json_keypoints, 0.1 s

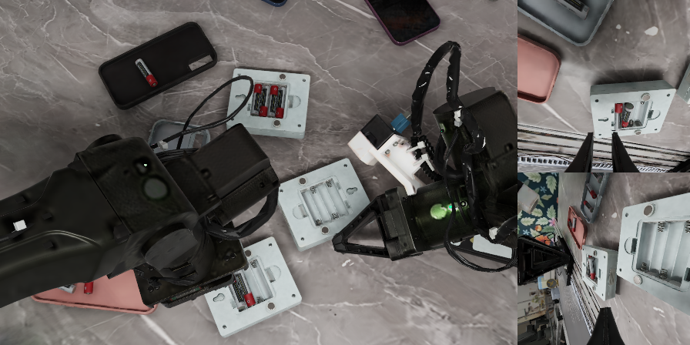R 176 -59 72, -14 83 -53, 25 -49 -83, 0. L 136 90 74, -6 -11 -99, 36 -93 8, 20. Camera 11 13 723, 35 3 -94, 1 -100 -3
{"right": {"points": [192.5, -158.8, 135.9, 173.5, -53.7, 80.3, 178.5, -63.6, 63.6]}, "left": {"points": [143.3, 102.9, 193.2, 143.7, 71.8, 75.6, 129.2, 108.8, 72.5]}}

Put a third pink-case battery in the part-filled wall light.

{"left": {"points": [144.7, 132.7, 199.0, 144.4, 103.5, 80.9, 133.6, 142.3, 78.2]}}
